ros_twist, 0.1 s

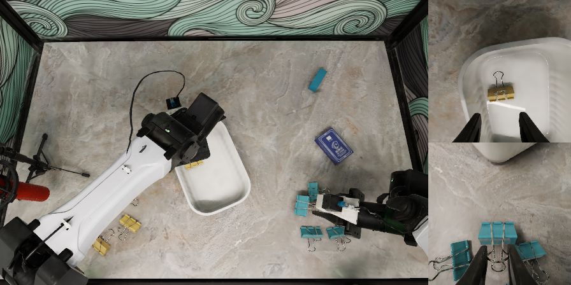R 217 -253 68, 20 72 -66, 97 -25 2, 20. L 355 65 98, 23 3 -97, 25 -97 3, 44. Camera 166 -4 753, 30 1 -95, 0 -100 -1

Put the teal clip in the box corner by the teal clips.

right_twist: {linear: {x: 0.007, y: 0.005, z: -0.022}, angular: {x: 0.00, y: -0.03, z: -0.03}}
right_gripper: {position: 0.000}
left_twist: {linear: {x: 0.010, y: -0.009, z: -0.004}, angular: {x: 0.00, y: 0.01, z: 0.13}}
left_gripper: {position: 0.045}
